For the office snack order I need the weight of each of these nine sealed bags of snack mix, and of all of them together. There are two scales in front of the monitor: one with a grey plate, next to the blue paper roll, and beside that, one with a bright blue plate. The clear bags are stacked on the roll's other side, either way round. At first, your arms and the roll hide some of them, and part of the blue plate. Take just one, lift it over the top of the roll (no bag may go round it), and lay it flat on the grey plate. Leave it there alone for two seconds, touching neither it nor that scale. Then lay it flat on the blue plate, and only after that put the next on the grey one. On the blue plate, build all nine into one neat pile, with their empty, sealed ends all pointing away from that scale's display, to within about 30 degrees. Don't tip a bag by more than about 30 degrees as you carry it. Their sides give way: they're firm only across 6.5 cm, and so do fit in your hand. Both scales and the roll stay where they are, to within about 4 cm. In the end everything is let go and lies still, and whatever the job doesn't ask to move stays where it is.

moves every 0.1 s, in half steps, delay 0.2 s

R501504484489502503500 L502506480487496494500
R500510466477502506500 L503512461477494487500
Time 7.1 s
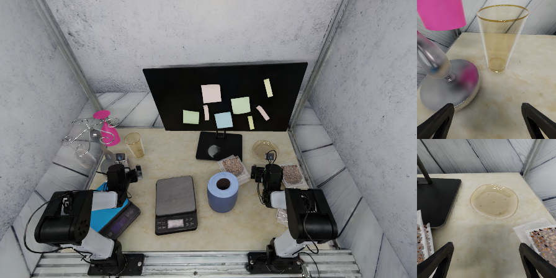C548 R569703383512545588599496489088 L400702381480545587598505520088

R503494440466506511500 L506492431465486477500
R506474425460508515500 L510472411460480467500
R515456407453514519500 L507460400457472462500
R522456390443516523500 L504466390452466458500
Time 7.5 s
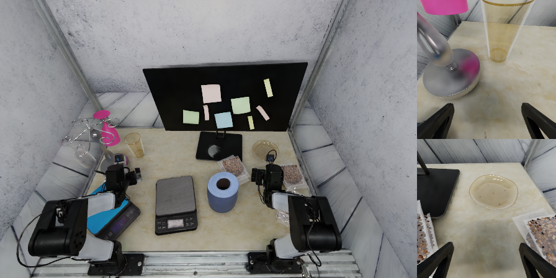C548 R570703378512554583599496488088 L400701375480555582597501523088

R527470381436518527500 L500490381444462458500
R527482374431520527500 L499502379441460459500
R525494374431520529500 L495504377442456462500
R523494373431518527500 L492498381444454464500
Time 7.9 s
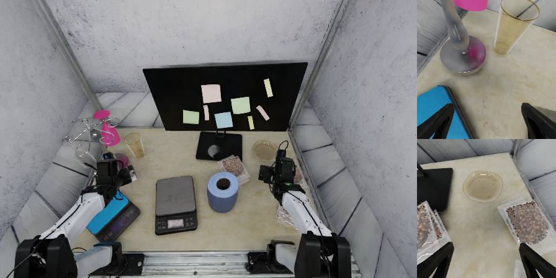C548 R575689367514568572598502479088 L401691363481570569592488537088

R527492376434520526500 L483494382447452467500
R528490379436518525500 L479490383448452472500
R534504385439518522500 L467494386449452474500
R538512386442516520500 L460496390449454476500
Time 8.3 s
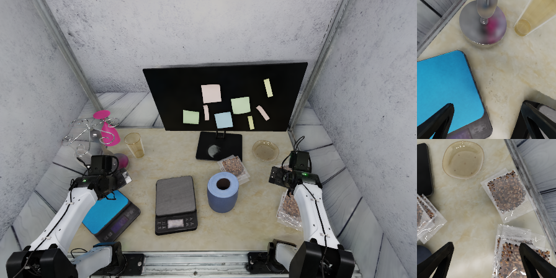C548 R583685353514586548594505465088 L399688350481586547580485559088

R535528404454514515500 L441498409453458482500
R529536425463510512500 L429498429459462484500
R513540450472506508500 L436498456470470489500
R502544465477504508500 L449496476479480492500
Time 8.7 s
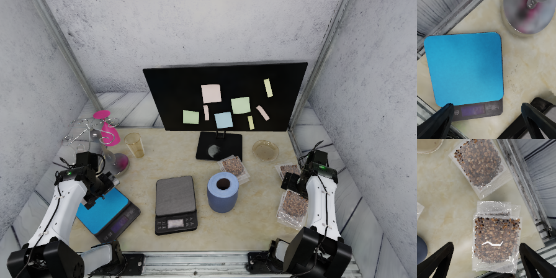C548 R592686340511596525588502452088 L390687337481596523561493579088

R495534474484502506500 L475494486487492496500
R496520480488500505500 L491494489492498498500
R498508485493500502500 L500494487494500498500
R498504487 L502494488494502498500
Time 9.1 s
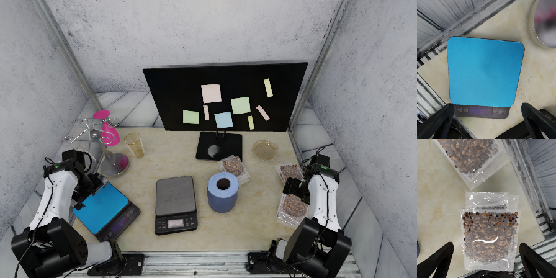C548 R593691336508598516587501450088 L381687336482598512551498586088

R497504489 L502494488
R497504489 L501494490
R497504489 L500494492
R498504491 L500496494
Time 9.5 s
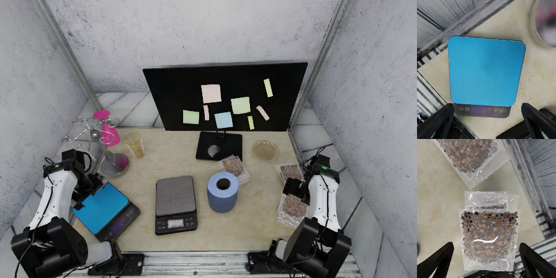C548 R593692336508598516587501450088 L381687335483598511551499586088

R498504491 L499500496
R498502493
R497502495
hold
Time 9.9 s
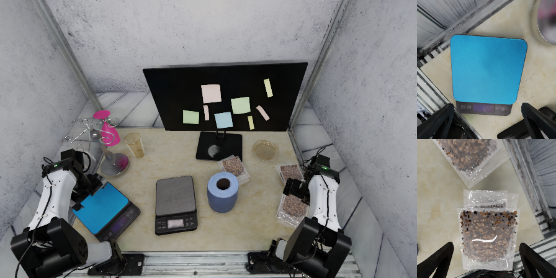C548 R593692335508599515587501450088 L381686334483598510551500586088

hold
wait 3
R498522493
R498544487
R498552491
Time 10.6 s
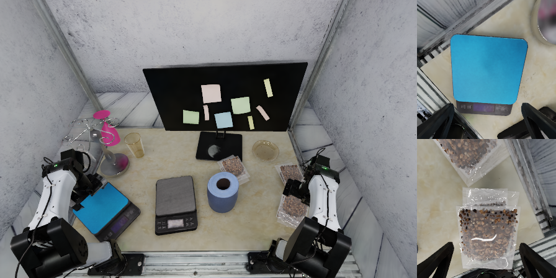C548 R593692334507599514587500450088 L381686334483598510551500586088

R505542504507502496500
R509516517512502493500
R513502520512502493500
R511490518512500493500
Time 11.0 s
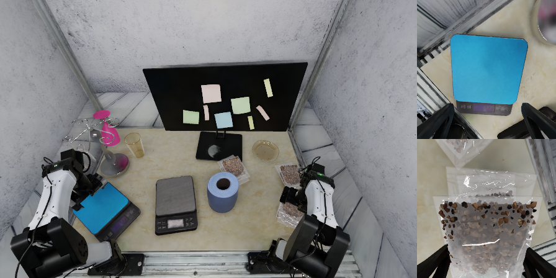C548 R591701330504600508587500450088 L381686334483598510551500586088

R508490515510500495500
R507490511507500496500
R505490510507502496500
R504492507505502497460
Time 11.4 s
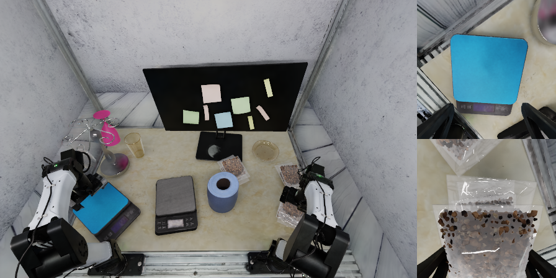C548 R592703332506599511587500450088 L381686334483598510551500586088

R503494505505500497460
R503496503502500499460
R501498502502500501460
R501498502500500500460
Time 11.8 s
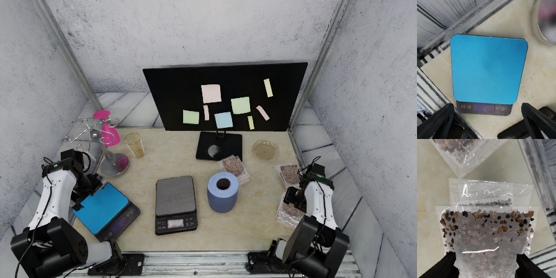C548 R592702332507599513587500450060 L381686334483598510551500586088

R499498502500500500460
R494474492495500503490
R489450482490498505490
R464408487490478505490
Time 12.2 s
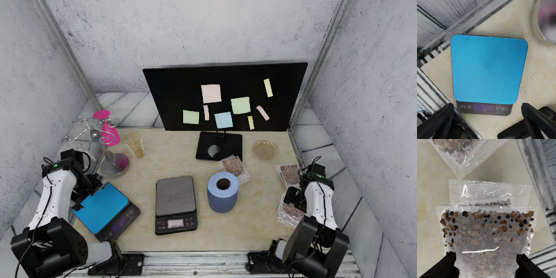C548 R592702332507599513587500450060 L381686334483598510551500586088

R440380492489458503490
R402384500489434503490
R379400501487420502490
R370430496484414504490
